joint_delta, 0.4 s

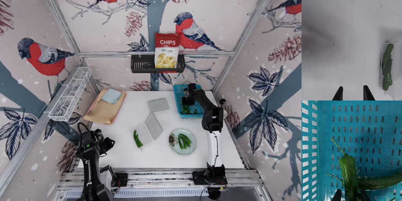R joints 4 141 125 -53 -7 3, 557 -248 41, 33 15 -93, 4 -99 -15, 21. L joints 29 50 31 -50 30 -6, 196 316 89, 50 -29 -82, 35 -80 49, 26. Camera -107 60 898, 64 -1 -77, -2 -100 0

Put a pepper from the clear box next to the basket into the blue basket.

R495500520498481490505
